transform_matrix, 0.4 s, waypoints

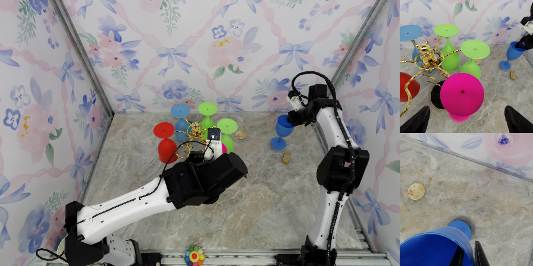R 556 -343 167, 52 16 -84, 32 -95 1, 14. L 249 18 345, 86 -17 -49, -16 -99 6, 92. Camera -110 62 902, 62 1 -78, 1 -100 -1
right matrix: 0.793 0.318 0.519 0.556 0.273 -0.948 0.163 -0.343 0.544 0.012 -0.839 0.167; gripper: 0.014
left matrix: 0.493 -0.157 0.856 0.249 -0.022 -0.985 -0.169 0.018 0.870 0.065 -0.489 0.345; gripper: 0.092

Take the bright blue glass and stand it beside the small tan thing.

right matrix: 0.786 0.327 0.524 0.556 0.264 -0.945 0.193 -0.337 0.558 -0.014 -0.830 0.164; gripper: 0.000
left matrix: 0.502 -0.142 0.853 0.264 -0.075 -0.990 -0.121 0.022 0.862 -0.003 -0.507 0.326; gripper: 0.093
